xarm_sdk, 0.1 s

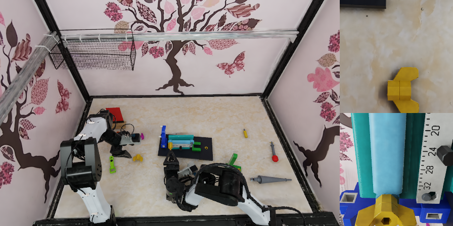R 286 51 77, 100 1 0, 0 -5 -100, 60. L 323 246 80, -4 -52 -85, -100 8 0, 61. Camera -126 64 894, 64 -1 -77, -3 -100 0
right.set_servo_cartesian([286.1, 50.7, 77.0, -89.9, -2.6, -89.3])
right.set_gripper_position(570)
left.set_servo_cartesian([323.0, 246.4, 80.0, -179.9, -31.4, -94.9])
left.set_gripper_position(581)

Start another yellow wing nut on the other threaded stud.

right.set_servo_cartesian([282.1, 53.9, 85.6, -89.2, -1.5, -88.8])
right.set_gripper_position(567)
left.set_servo_cartesian([320.6, 246.8, 72.8, -180.0, -30.1, -94.8])
left.set_gripper_position(589)
